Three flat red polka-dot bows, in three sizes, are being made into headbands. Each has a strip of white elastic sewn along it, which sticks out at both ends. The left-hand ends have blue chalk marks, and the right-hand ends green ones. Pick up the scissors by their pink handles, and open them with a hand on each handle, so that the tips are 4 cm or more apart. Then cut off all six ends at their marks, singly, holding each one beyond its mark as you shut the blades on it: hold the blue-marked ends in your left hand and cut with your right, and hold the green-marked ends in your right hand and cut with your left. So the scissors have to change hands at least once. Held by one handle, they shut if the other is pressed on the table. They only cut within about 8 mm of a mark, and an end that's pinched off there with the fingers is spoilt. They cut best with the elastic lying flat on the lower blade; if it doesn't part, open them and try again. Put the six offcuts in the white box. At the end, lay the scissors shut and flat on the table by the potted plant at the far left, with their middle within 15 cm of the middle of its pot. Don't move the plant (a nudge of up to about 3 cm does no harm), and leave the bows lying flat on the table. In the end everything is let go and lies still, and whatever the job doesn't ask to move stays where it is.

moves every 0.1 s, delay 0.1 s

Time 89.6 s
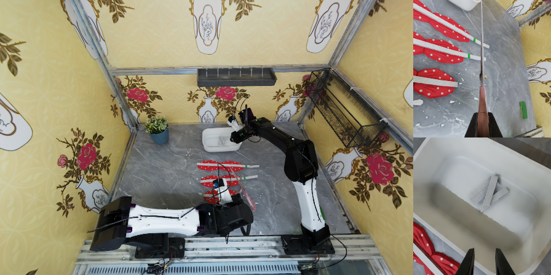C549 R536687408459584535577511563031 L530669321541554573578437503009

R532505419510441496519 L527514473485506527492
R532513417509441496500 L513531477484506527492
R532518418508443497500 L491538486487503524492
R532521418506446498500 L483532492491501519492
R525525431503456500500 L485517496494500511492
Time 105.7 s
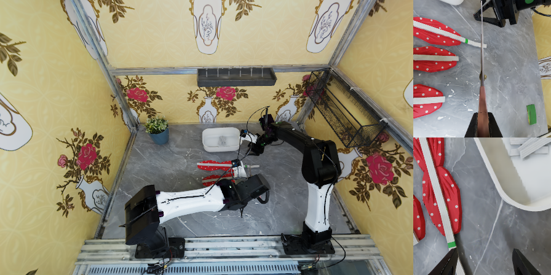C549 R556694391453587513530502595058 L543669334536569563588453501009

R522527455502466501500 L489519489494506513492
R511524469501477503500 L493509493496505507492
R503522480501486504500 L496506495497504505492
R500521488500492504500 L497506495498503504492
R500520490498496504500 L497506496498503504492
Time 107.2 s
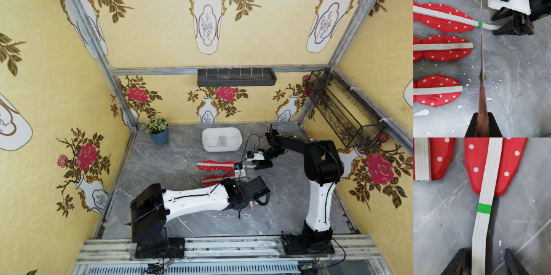C549 R564710380451587499493497600042 L540675331530577556594465498009

R500501495
R501501497
hold
hold
hold
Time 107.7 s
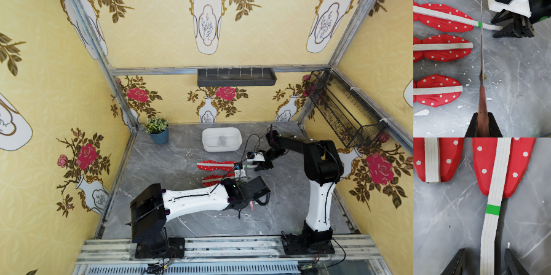C549 R564711378450587496493500600042 L540675331530577556594465498009

hold
hold
hold
hold
hold
R500500502501499499460 L501501501
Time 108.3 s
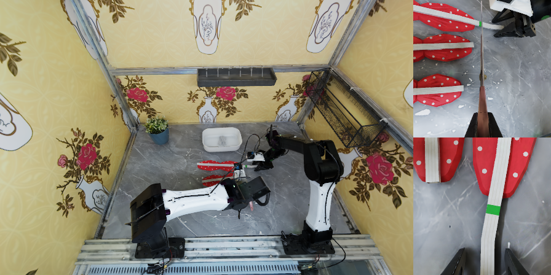C549 R564711378450587496493500600042 L540675331529577556594466498009

R500499502500498499460 L502503502
R500499503501498499480 L504508504
R500499503501498499489 L506512507
R500499503502499499489 L508516510
R500499503502499499489 L509518512
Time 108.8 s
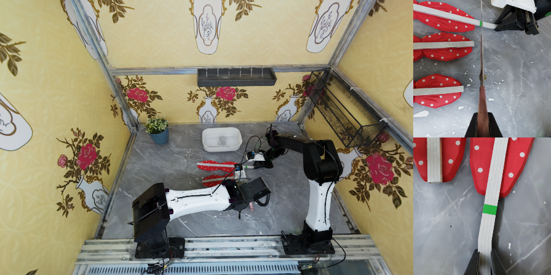C549 R564711378450586494491501600011 L540678331529578556594467498009

R500498503 L510518514
R500496503502499497490 L511518514
R500491503502500491490 L511517513
R501486503503500485490 L511517512
R499481501503501481490 L509514509
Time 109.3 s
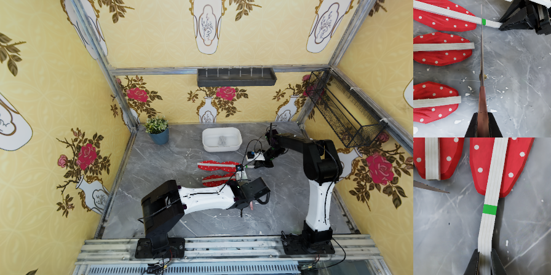C549 R564710378453588495490501600011 L543686336528577557594467499009

R499478499503502479490 L508511507
R502479498502502482490 L506506505
R504483497501503485490 L504503504
R506487497501503490490 L502501503
R506490497501503494490 L502501503
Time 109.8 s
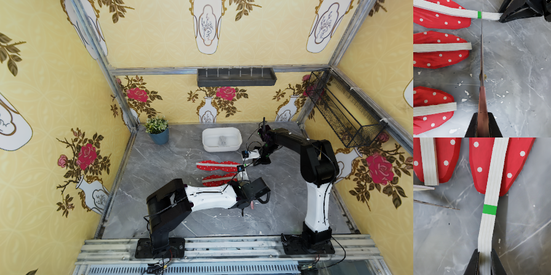C549 R562706379470595496488500599011 L545689337529577557594466499009

R505491497501503496490 L501501503
R505491497501503496490 L501501502
R505491497501503496490
R503492498501502497490
R500495498
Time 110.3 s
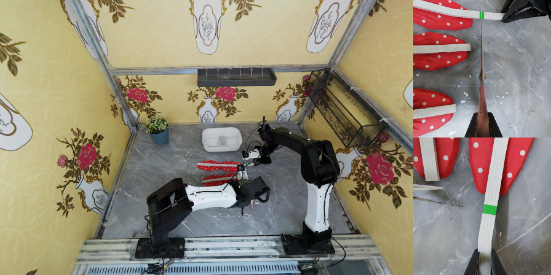C549 R564704379474597497491500600011 L545689338530577556594466498009

R497497499
R496498499
R496498499
R496498499
R496498500
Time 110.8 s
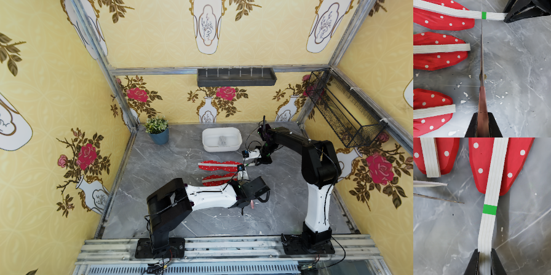C549 R565704378476597498492500600011 L545690338530577556594466498009

R496498501
R497498501
R497498501
R497499501
R498499501
R499499502
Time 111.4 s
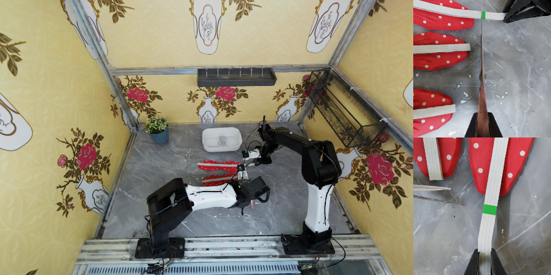C549 R564703378475597497492501600011 L545690338530577556594466498009

hold
hold
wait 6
L501501503
L501502506
L503503513502499500492
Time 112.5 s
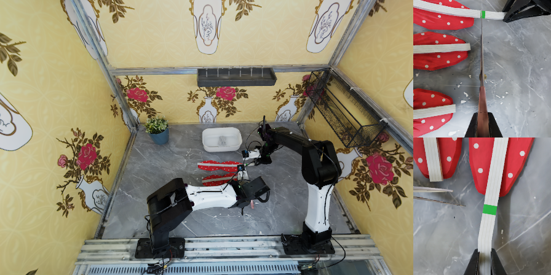C549 R564703378474597497492500600011 L545690338529577556594466498009

L505503520504499499492
L507505525505499500492
L506506528506499500492
L505506524505499501492
L503505519504499501492
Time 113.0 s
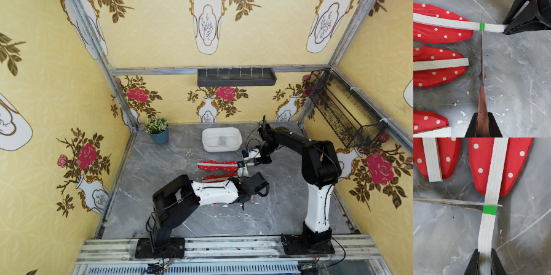C549 R564703379474597498491500600011 L547692346529575560594465498009

L502505510505499501492
L502505504505499501492
L502508499508497501492
L501511496511496501492
L501513495514494501492
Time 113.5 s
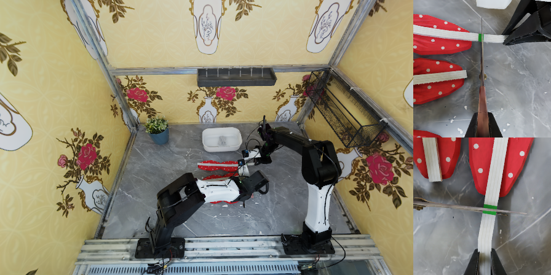C549 R564703379474597498491500600011 L548694350528571565594465498009

L502515494515494501492
L502517495514494500492
L501518495512494500492
L499517496509495500492
R499501498 L498517495506496501492
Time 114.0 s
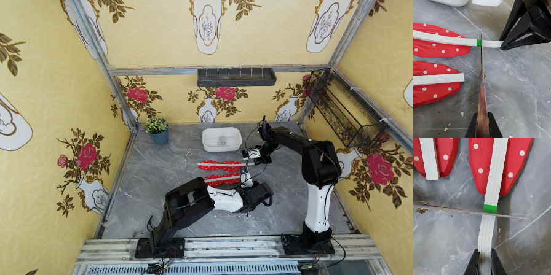C549 R564703379475597499491499600011 L550696349524557579593465498009

R499501497 L496515495503498502492
R501502496 L494511496502498502492
R501502497 L496501499503498500492
R502502497 L496501499
R502502497 L496501499
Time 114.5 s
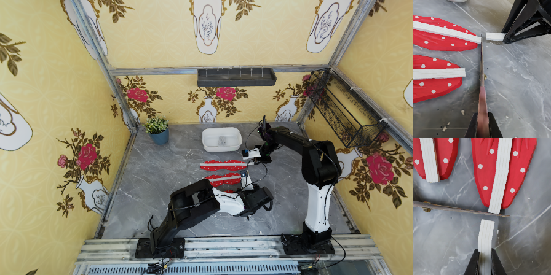C549 R563703379474596499491499600011 L550700348523556580594465498009

R501502497 L496501499
R501502498 L496501499
R501502498 L496501499
R501502498 L497501499
R501502498 L498501500
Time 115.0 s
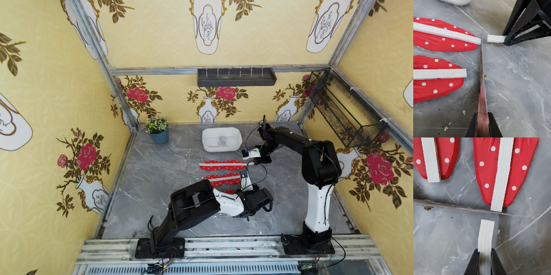C549 R564703379474597498491499600011 L550700348522554581594465498009

R501502499 L498501500
L499501500
L499501500
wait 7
R503498500499500506490
R505496500499499512490
R511491501498499519490 L501501499
R519485504499500523490 L503501500
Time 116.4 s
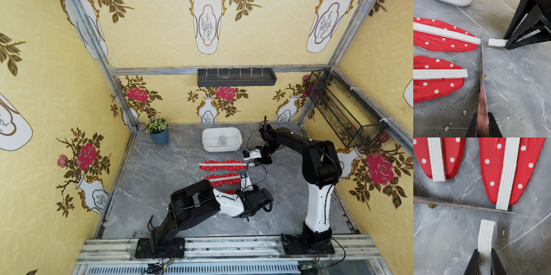C549 R565703378470595496491501600012 L550700348522554582594465498009

R510468511499513522490 L507498499
R498454515497525519490 L512494498
R469440539500541522490 L509479490499500502492
R446428564504554525490 L506465482498500503492
R433438574503564526490 L507440475499500499492
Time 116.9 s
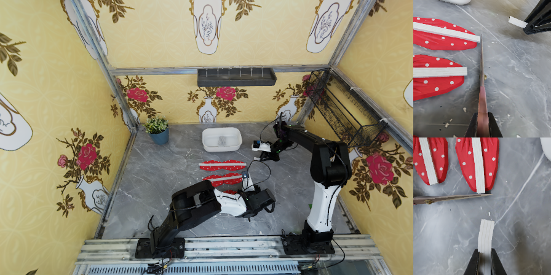C549 R569695384451587505519505598011 L550700346519557580596471499009

R427452575499569526490 L508414472501500495492
R427470571496570525490 L506403474503498490492
R429481573495571523490 L499407477504497489492
R428491580498558519490 L474433483504497492492
R429500582500545514490 L453456487503497495492
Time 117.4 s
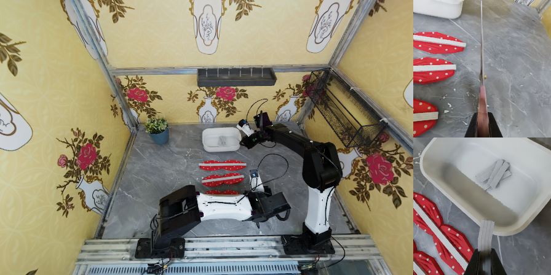C549 R541685403451578538576518562012 L553676334522557579595469496009

R446512573501530509490 L431470497503498503492
R462520560500520504490 L419475507503499508492
R482533536496513500490 L416478520504501513492
R493542520494508497490 L415481528504503517492
R499540504493505497490 L420486534503506520492
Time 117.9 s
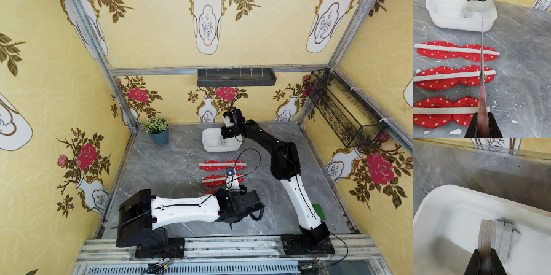C549 R520694426458576550589525538012 L522669334513558580598481498009

R499531501495503497490 L426491536502508521492
R497513503 L431494541502510521492
R494500507503502501490 L438495545503511519492
R493494509504502502490 L445493552504512517492
R493494509505502502490 L451491559507513515492
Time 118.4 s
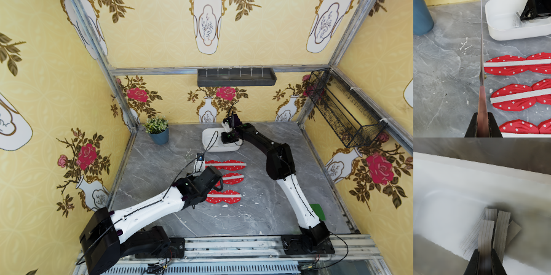C549 R522705424463582543591524533012 L485672350492562578599512501009

R493494509505502502490 L456490566509514515492
R493495509505501502490 L459490571511515515492
R493495509504501502490 L463494576511515516492
R495496508504501502490 L465496580512515517492
R498498506 L469499584513514517492
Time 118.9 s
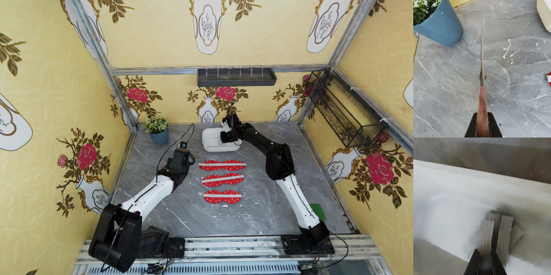C549 R520704426462581545591524533012 L458681371479564574593536496009

R500501502 L473498589515513518492
R501503499 L482498590516512516492
R502504497 L489499587516512515492
R502504497 L498493574517510509492
L503494558515508505492
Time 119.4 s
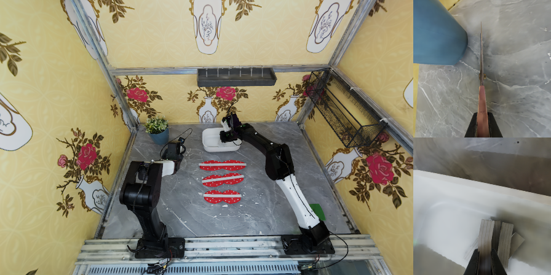C549 R520704427462580547591524533012 L445697396471561574582555486009

R500496500 L504494536512506501492
R500496500 L504496524510505499492
R500496500 L504499516508504499492
R500496500 L504502513507504499492
R500496500 L504503511505504498492
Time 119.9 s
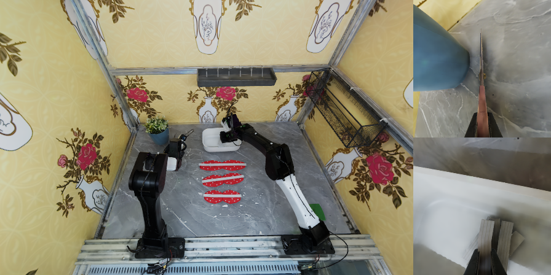C549 R520705427462580547591524533012 L445700406471554579580559488009

R500496500 L504504508504504498492
R500496500 L504503506503504498492
R500496500 L503502505502504498492
R500496500 L503501504502504499492
R500497500 L503501504502504499492
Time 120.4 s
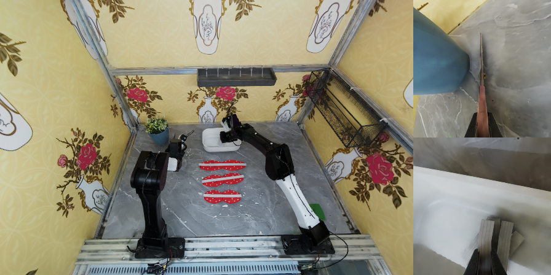C549 R520705427462580547591524533012 L445701407471552580580560490009

R500497500 L503501504502504499492
R500497500 L503501503502504498492
R500497500 L503500503501503498492
R500497500 L504500502501503499492
R500497500 L504500502
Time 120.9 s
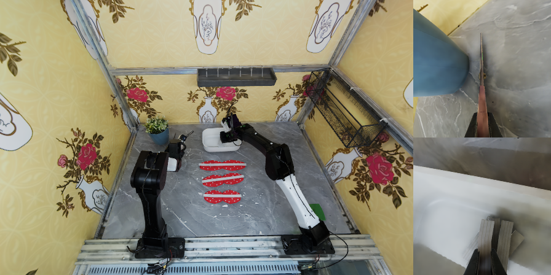C549 R520705427462580547591524533012 L445702408473551581580559489009

R500496501 L503500501
R500497501 L502500500
R500497501
R500496501
R500496501
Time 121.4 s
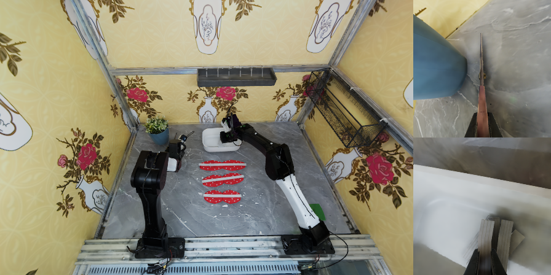C549 R520705426462580546591524533012 L446702408474551582580559488009

R499496501
R500496501500500500514 L500499500500499500540
R500496501500500500513 L500500500500499500540
R500493501500500500511 L503496499500499500540
R501494499 L506491500501499500528
R504480495498500499500 L510478496502499500520
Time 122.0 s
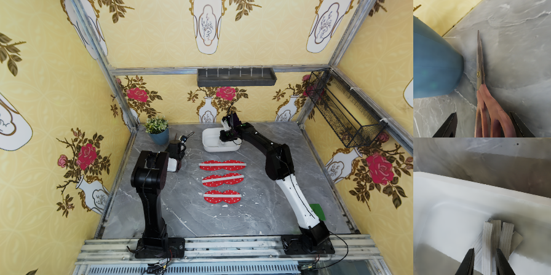C549 R520702427462579547591524533023 L446703407475553581580559486060

R506465492497500498500 L513466493503498499507
R513438489500500500500 L513449487504498499500
R520421486503500501500 L510436485506497499500
R543440466499500499500 L506433481506496499500
R559459452497499498500 L504438479504495499500
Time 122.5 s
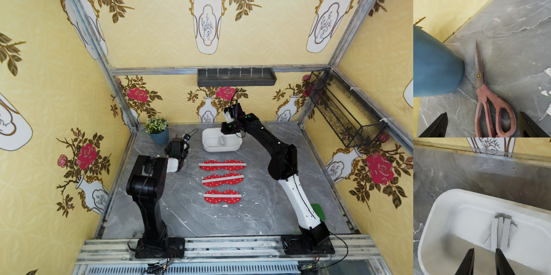C549 R522680423461577550591525534023 L452693403478553582579559483073

R573488445495499497540 L502449478502495500500
R572498453499499499540 L500456478500495500500
R557507464502498500531 L498465484501495500500
R543510471502496501512 L497470489502495500500
R523508485503495501506 L497474496503496500500
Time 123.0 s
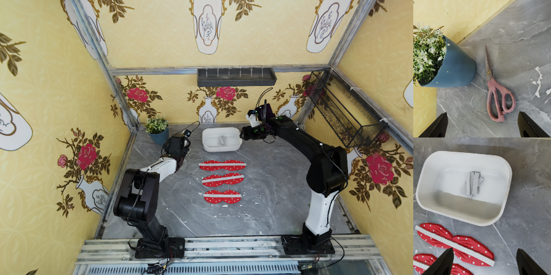C549 R551670400465581546593524529070 L454679395477554581579559483073

R511508493502495501500 L498476500505496499500
R502508499502496501500 L498474503506496499500
R500510501500497501500 L498471505508496499500
R501511501 L498471506508497499500
R501510501 L498470506508497498500
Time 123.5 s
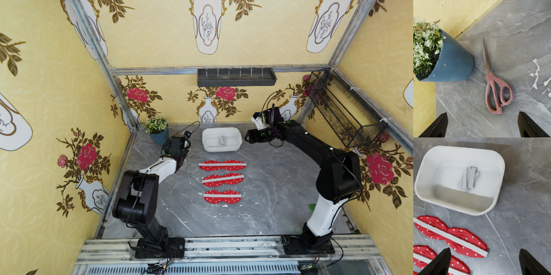C549 R555670397463580548592524531073 L454680393476557579579559482073

R501510501 L499473505508497498500
R501510501 L499482503506498499500
R501510501 L499494501
R501508501
R500508500
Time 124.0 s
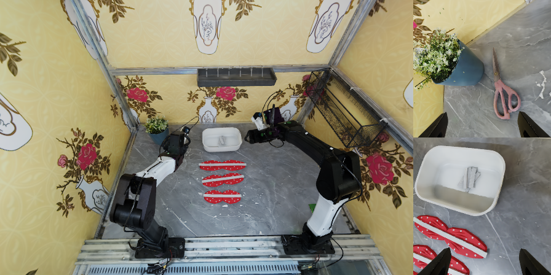C549 R555670397462579548591524533073 L454672395474551582580559488073

R500507500 L501502501
R500507500 L501502501
R500505500 L500503501
R500505500 L500503500
R500505500 L500504500
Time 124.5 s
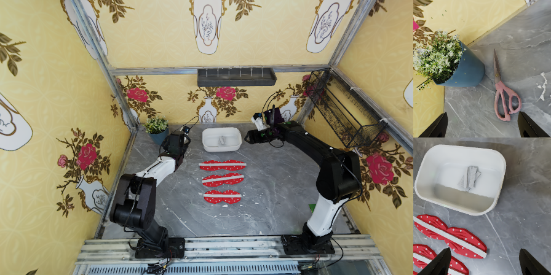C549 R555671397462579547591524533073 L454672395474550582580559489073

R500503500 L500504499
L500504499
L500504499
L500504499
L500504499
L500504499
L500504499
L500504499
L500503499
L500503499
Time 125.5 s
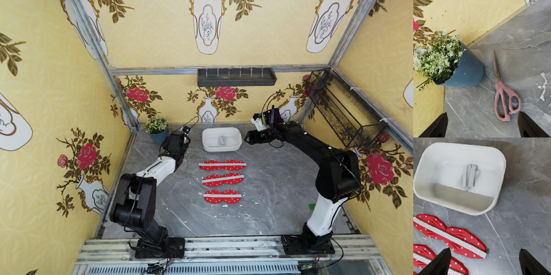C549 R555672397462580547591524533073 L454672395474550582580559489073

L500502499
hold
hold
hold
hold
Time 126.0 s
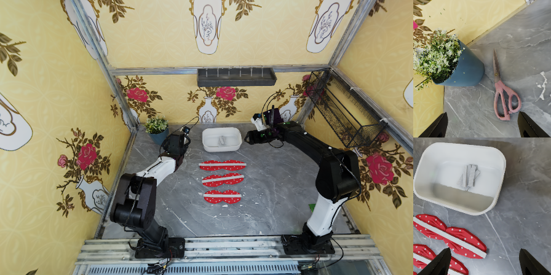C549 R555672397462580547591524533073 L454672395474551582580559489073

done
